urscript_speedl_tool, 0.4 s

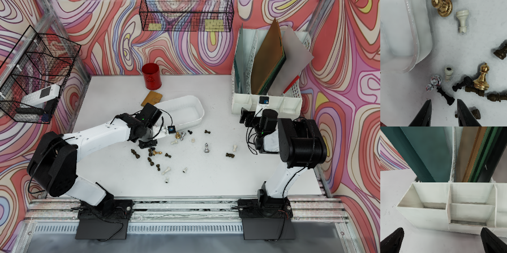R 276 782 610, -6 32 94, 99 11 3, 90. L -176 790 472, 3 92 39, 20 38 -90, 33. Camera 879, -1 83 56, 100 1 0

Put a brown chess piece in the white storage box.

speedl(in_tool([0.000, 0.000, 0.000, 0.00, 0.00, 0.00]), a=5) # right
rq_move(0) # right
speedl(in_tool([0.132, 0.045, 0.029, -0.71, 0.10, 1.14]), a=5) # left
rq_move(163) # left
